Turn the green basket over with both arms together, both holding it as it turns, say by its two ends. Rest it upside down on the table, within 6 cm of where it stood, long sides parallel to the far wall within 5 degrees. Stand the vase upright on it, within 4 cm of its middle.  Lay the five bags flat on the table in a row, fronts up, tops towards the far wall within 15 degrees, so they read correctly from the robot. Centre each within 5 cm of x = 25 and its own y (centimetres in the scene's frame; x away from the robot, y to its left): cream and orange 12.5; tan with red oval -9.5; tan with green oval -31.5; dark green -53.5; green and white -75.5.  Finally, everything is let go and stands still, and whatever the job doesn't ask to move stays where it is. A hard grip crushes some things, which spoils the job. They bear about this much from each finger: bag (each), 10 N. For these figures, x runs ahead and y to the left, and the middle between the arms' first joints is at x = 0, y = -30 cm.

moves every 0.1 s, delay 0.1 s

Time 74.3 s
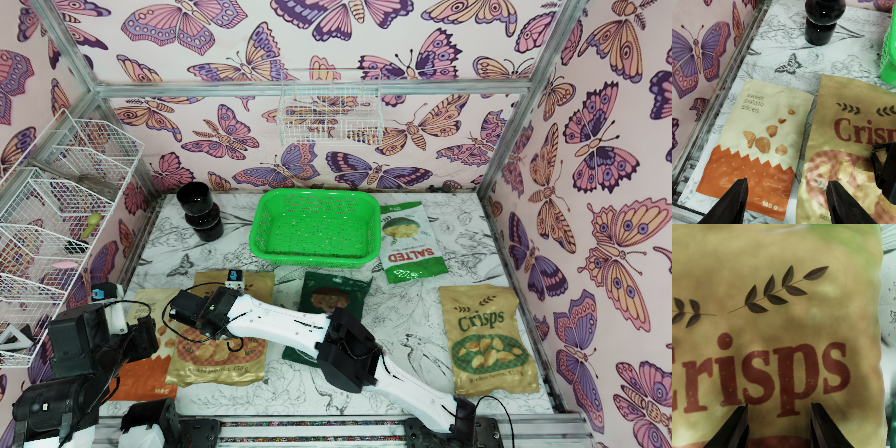C552 R441707339493589544600506502042 L401668319481570569596500527054

R511546500501501492500
R508538501502500494500
R507526502502500495500
R507520502502500495500
R508516502502500494507
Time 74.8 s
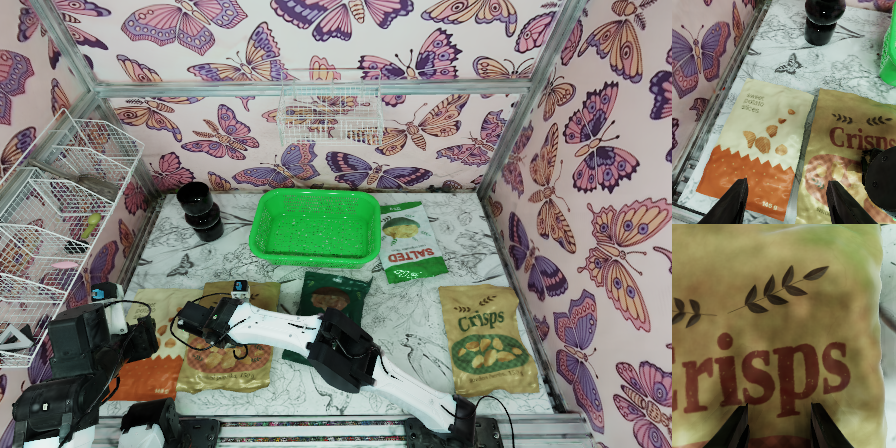C552 R442717338496590543600504502042 L401668319481570569596500527054

R509516501502500494507
R510516501502500493505
R511516501502500493500
R510515500501500493500
R509512499500500494500
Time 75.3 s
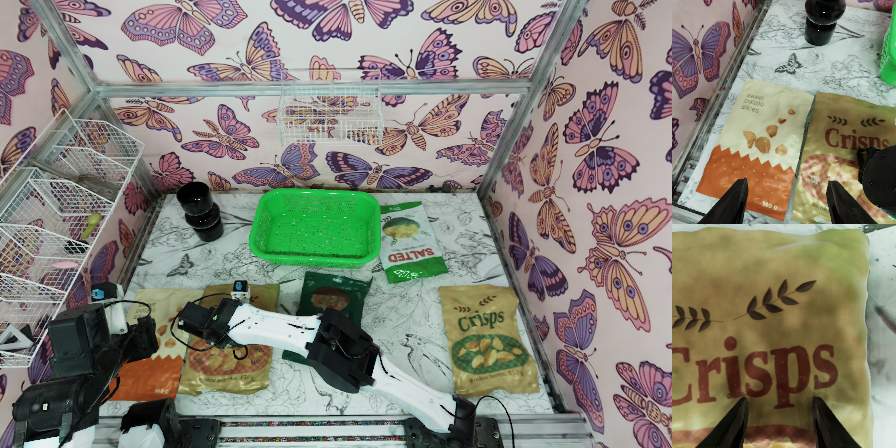C552 R443719339498589545600502502049 L401668319481570569596500527054

R506508499500500496500
R505508499500500497500
R505507499499500497500
R505507499499500497500
R505507499
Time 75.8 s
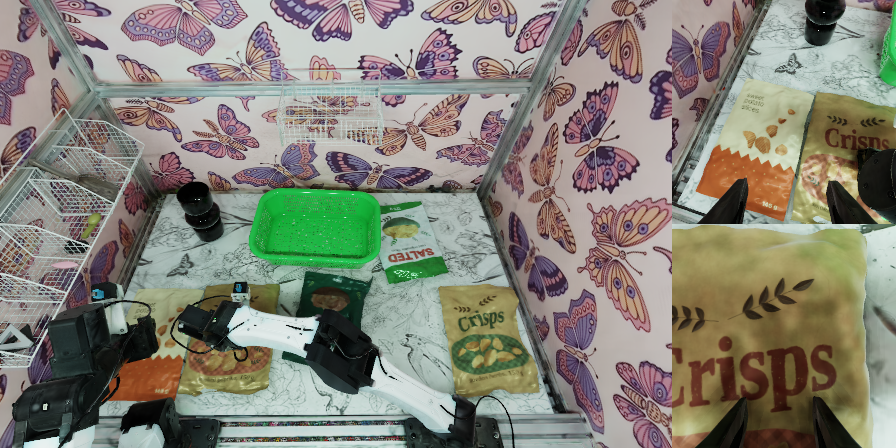C552 R443719339498589546600501502049 L401668319481570569596500527054

R504507498
R504507497498500498500
R504506497498500498500
R500497499
R500497498
